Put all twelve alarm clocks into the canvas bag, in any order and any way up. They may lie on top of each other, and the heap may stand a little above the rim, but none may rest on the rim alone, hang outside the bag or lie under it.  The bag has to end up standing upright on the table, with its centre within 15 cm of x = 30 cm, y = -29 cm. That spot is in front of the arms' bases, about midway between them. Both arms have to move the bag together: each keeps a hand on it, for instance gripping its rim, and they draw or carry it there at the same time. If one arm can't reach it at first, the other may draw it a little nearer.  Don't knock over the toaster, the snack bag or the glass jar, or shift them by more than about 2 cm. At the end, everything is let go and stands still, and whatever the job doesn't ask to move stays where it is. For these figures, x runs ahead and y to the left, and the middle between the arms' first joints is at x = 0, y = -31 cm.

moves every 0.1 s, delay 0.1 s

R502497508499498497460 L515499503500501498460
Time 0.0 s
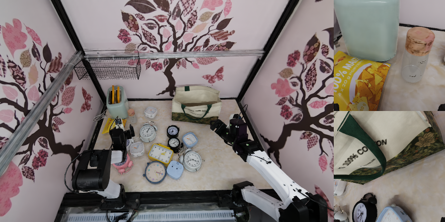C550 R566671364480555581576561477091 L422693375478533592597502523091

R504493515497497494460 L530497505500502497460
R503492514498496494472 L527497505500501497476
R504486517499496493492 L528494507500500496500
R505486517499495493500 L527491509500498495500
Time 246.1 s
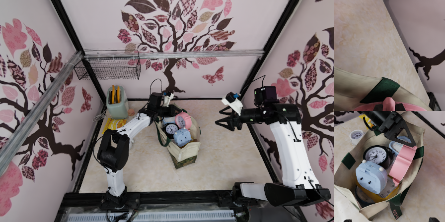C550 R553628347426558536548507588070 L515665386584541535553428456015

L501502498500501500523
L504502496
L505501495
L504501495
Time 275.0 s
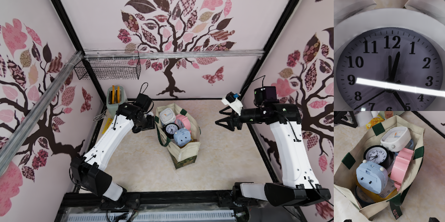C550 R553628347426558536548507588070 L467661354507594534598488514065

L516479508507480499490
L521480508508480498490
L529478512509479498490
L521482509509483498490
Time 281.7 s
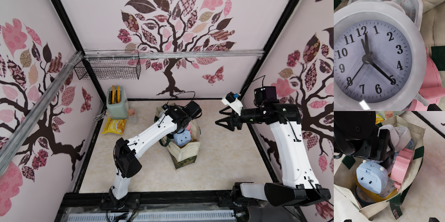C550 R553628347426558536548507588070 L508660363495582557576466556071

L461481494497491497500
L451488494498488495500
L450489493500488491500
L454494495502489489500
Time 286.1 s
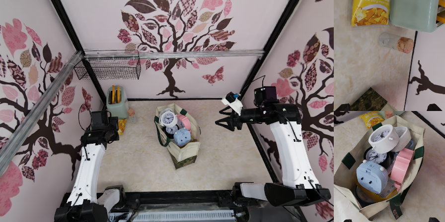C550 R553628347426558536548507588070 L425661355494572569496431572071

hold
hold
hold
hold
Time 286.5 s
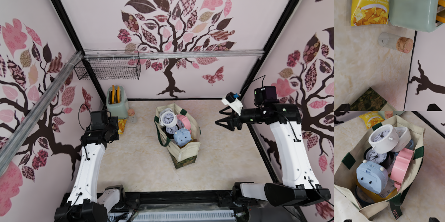C550 R553628347426558536548507588070 L425661355494572569496431572071

hold
hold
hold
hold
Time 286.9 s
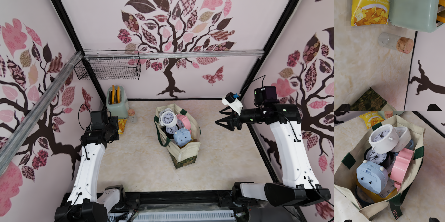C550 R553628347426558536548507588070 L425661355494572569496431572071

hold
hold
hold
hold
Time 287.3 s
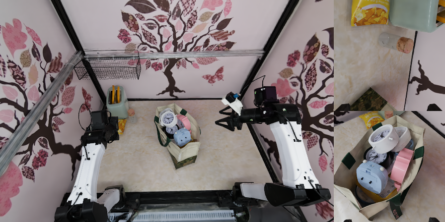C550 R553628347426558536548507588070 L425661355494572569496431572071

hold
hold
hold
hold
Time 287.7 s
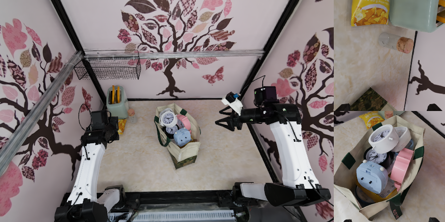C550 R553628347426558536548507588070 L425661355494572569496431572071

done
